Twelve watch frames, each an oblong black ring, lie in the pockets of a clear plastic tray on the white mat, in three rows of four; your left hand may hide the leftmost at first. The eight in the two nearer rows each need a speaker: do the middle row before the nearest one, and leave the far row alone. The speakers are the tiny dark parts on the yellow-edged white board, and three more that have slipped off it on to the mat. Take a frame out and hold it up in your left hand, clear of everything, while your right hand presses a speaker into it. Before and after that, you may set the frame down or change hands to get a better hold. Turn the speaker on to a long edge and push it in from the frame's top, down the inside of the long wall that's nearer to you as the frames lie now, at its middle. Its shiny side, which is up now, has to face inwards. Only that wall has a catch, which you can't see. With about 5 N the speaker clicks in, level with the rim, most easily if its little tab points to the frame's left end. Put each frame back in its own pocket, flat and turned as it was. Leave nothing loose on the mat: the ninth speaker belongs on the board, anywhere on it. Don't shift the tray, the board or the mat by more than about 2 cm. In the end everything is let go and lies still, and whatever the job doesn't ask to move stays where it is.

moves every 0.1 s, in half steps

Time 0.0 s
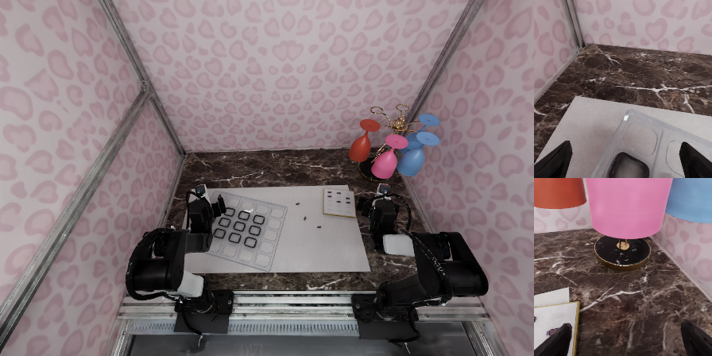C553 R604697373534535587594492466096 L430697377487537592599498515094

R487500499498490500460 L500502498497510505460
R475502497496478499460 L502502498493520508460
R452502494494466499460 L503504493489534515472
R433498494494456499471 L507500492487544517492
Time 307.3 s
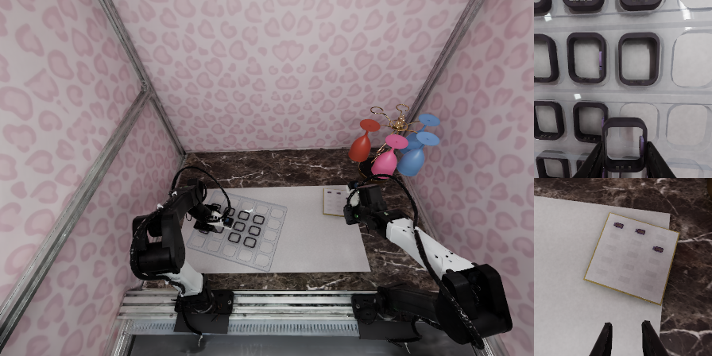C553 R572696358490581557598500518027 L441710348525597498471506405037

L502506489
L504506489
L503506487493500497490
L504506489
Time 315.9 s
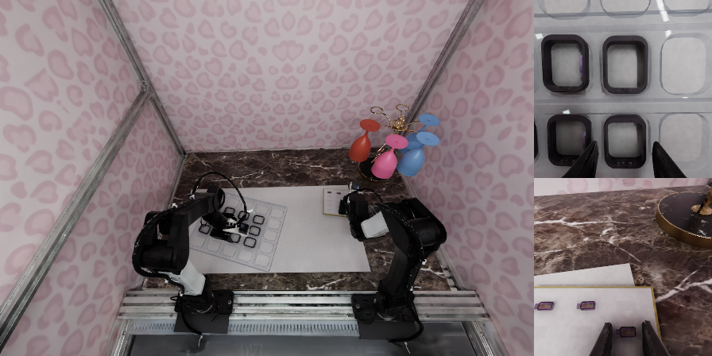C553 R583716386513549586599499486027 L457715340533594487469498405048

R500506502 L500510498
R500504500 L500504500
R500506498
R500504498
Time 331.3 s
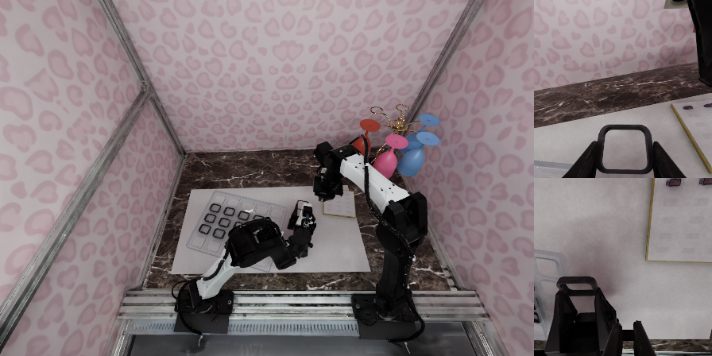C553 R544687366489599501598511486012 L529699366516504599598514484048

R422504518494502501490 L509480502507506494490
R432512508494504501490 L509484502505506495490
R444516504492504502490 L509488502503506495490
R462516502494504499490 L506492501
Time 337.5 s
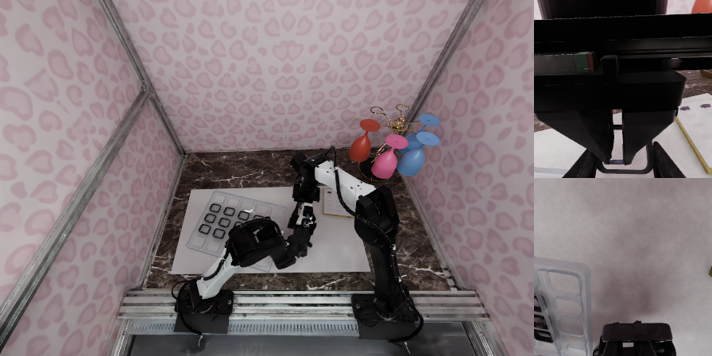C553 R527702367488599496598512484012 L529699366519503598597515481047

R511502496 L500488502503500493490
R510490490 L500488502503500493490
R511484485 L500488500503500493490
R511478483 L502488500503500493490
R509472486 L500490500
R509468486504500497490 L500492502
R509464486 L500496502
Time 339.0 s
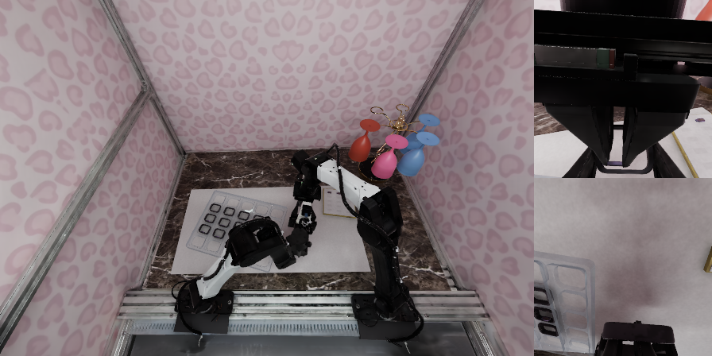C553 R527698366486599498598513485012 L530695366519498598598508481047

R508468488 L500518500494500511490
R506470489 L500518500494500511490
R504474489 L498522500494500511490
R502482489 L496528501494500511490
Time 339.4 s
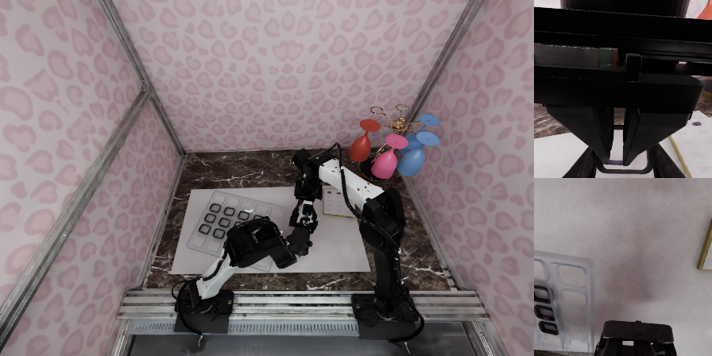C553 R529696366487599501598513485012 L531693366520498598598507481048

R500488490 L496534499495500513490
R500490490 L494534499495498513490
R498490492 L494532501494498511490
R498490492 L492532502494498511490
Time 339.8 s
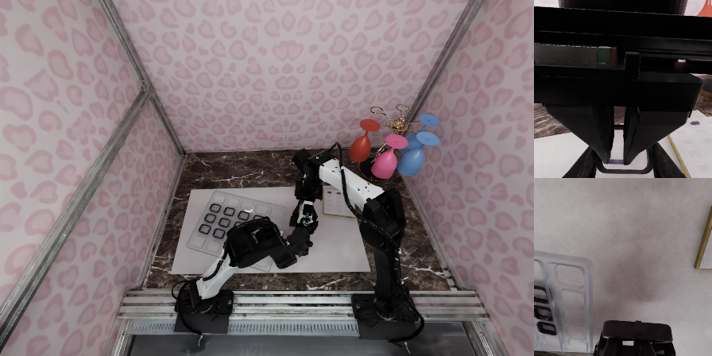C553 R529696366488599501598512485012 L531693366520498598598507480048

R499490494 L492532502494498511490
R499490494 L492530502496498509490
R499490494 L492528502496498509490
R497494496 L493518504
R488506513 L504492497
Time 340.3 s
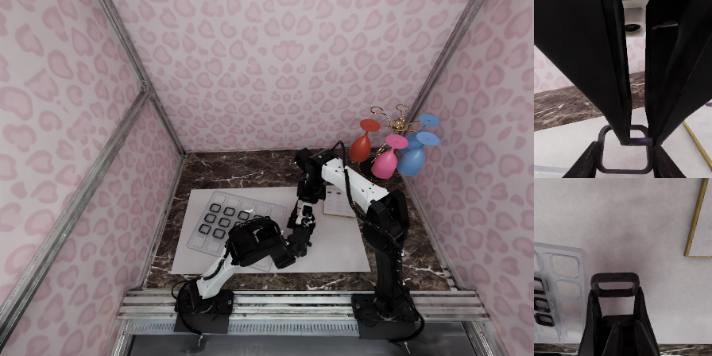C553 R531693363489599498598510485012 L528700367517504598597516482048

R484514520 L513476493504504491490
R484514520 L511476494506504489490
R488514519 L509476496506504491490
R489514517 L509478496504504491490
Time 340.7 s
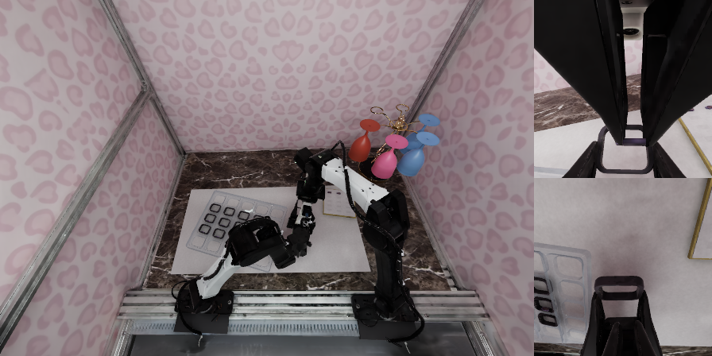C553 R530693364487599499598512485012 L528698367517503598597514483048

R492514512 L507484496503502493490
R495510507 L507488496
R499504504 L506490499
L504490501
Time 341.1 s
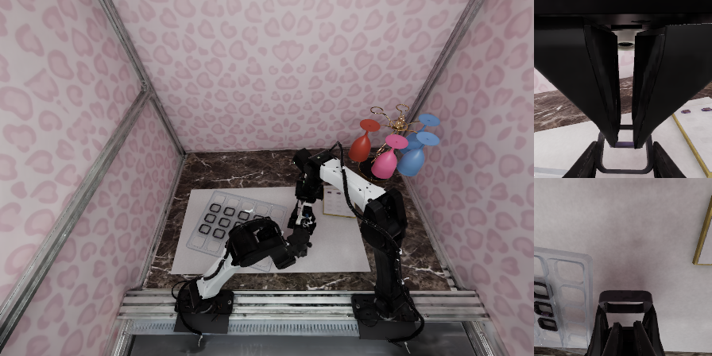C553 R529695365487599500598513485012 L529698366518502598598513482048

L502492502
L502492502
L502492502
L502492502
L500494502
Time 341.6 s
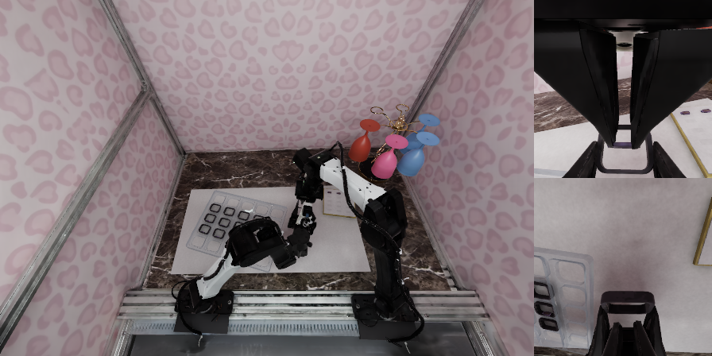C553 R529694365487599500598513485012 L529698366518502598598512482047

L500494502
L500496500
hold
hold
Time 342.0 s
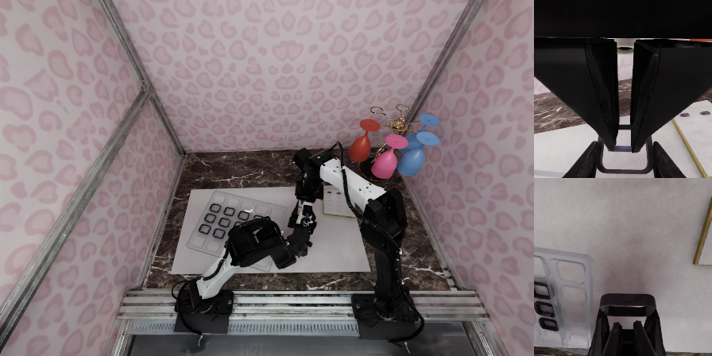C553 R529694365487599500598513485012 L529697366518501598598512482047

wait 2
R502512498497500496490
R502524498495500495490
R502528498493500495490
R504528497493500495490
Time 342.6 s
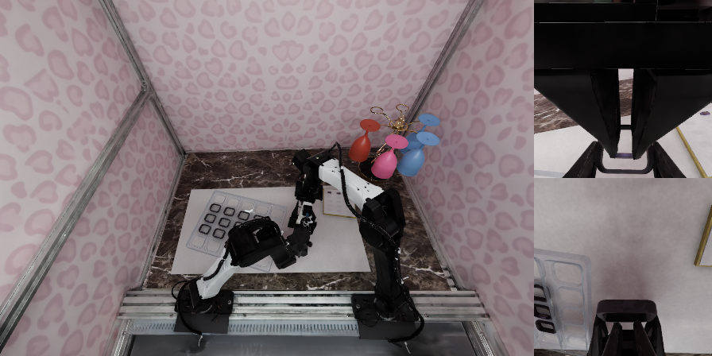C553 R529697365488599498598511485012 L529697366518501598598512482047

R504522497495500495490
R502518498
R502518500495500497490
R504520499495500495490
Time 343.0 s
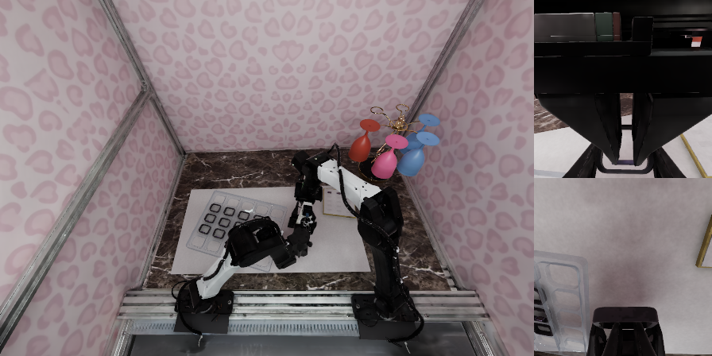C553 R529699365489599496598510484012 L529697366518501598598512482047

R504522497495500495490
R504520497495500495490
R504518499
R506522499495500495490
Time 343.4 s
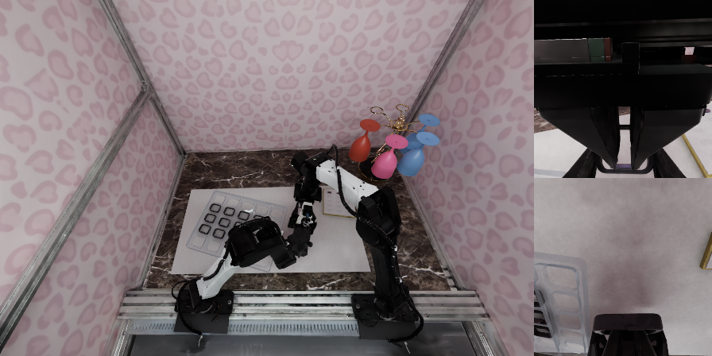C553 R529700365489599495598510484012 L529697366518502598598513482047

R505520503497500496490
R504520509500500498490 L498496500
R503520514502500500490 L498494500
R502520512 L498494500
R503524514 L498494500
R503526516 L500494500
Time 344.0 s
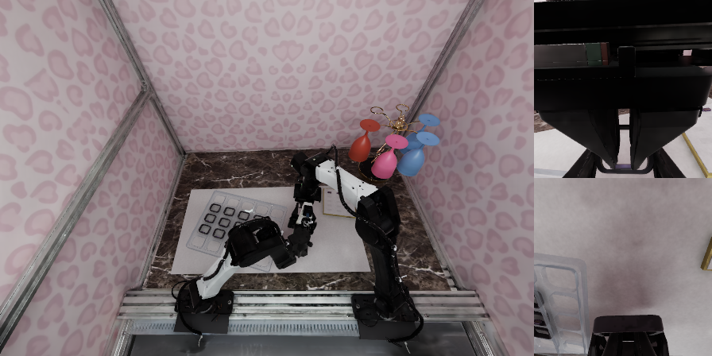C553 R529701365489599495598510484012 L529698366518502598597513482047

R503526514 L500494500
R503524514 L500494500
R502524512 L500496500
R504522511
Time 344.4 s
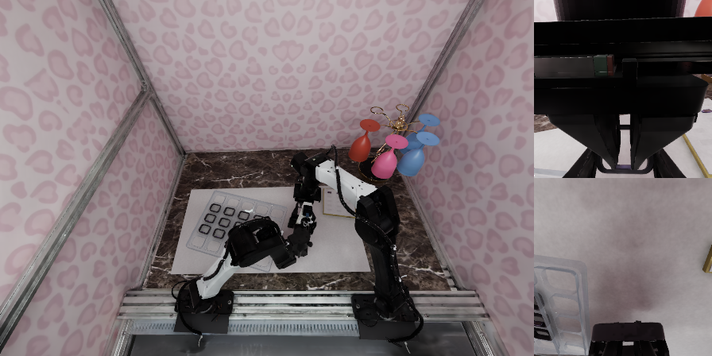C553 R528701366489599495598510484012 L529697366517502598598513482047

R504520509
R504520509
R504520509
R504518509
R506518507 L502496500
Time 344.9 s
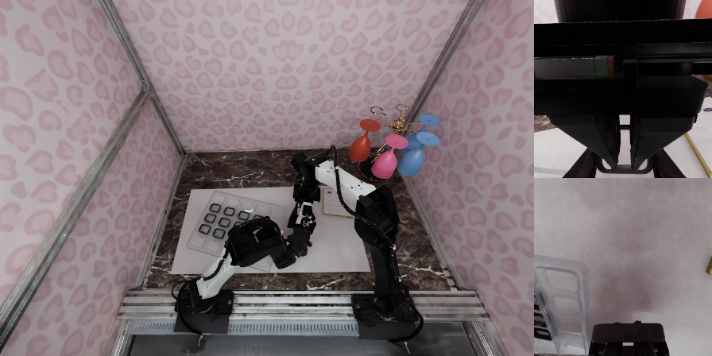C553 R528702366488599494598511485012 L529698367517503598598514483047

R506514507 L504494499
R508512507 L504492499
R508512507 L504492499
R508512507 L504492499
R508512507 L504492499
R508512507 L504492499
R508512507 L504492499
R508512507 L504492499
R508512507 L504492499
R508512507 L504492499
R508512507 L504492499
R508502498501502496514 L504494499
R508492490501502494510 L504494499
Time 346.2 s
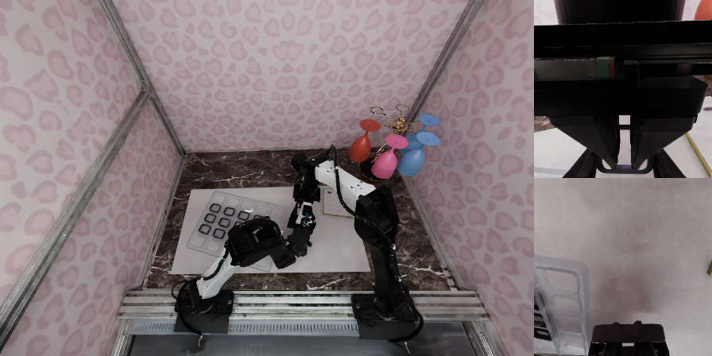C553 R528702366488599494598511485017 L529698367517503598598513482047

R508492490501502494507 L504494499
R508492488501502494500 L502496500
R508494488
R508494488
R508494488
R508484488
R507472486503500495500
R507454486508500498500
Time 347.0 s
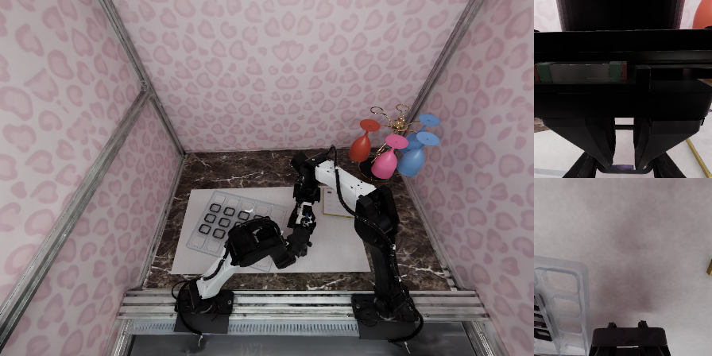C553 R528702366488599494598511484020 L529698367518502598598513482047

R506436489513500501500
R506440489511500502500
R503452487509500502500 L498512498497500507490
R501466485 L496524499494500511490
